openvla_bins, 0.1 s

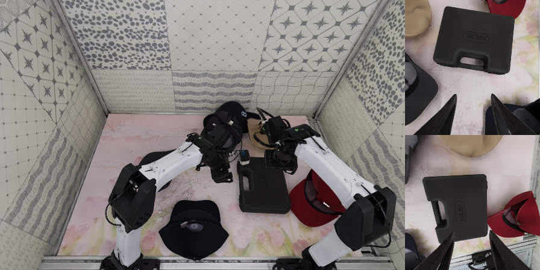R 279 119 817, 13 46 88, 99 2 -16, 59. L 99 148 842, 50 51 70, 11 76 -64, 60. Camera 884, 1 -63 -78

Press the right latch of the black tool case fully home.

128 128 128 128 128 128 166 128 128 128 127 128 128 167
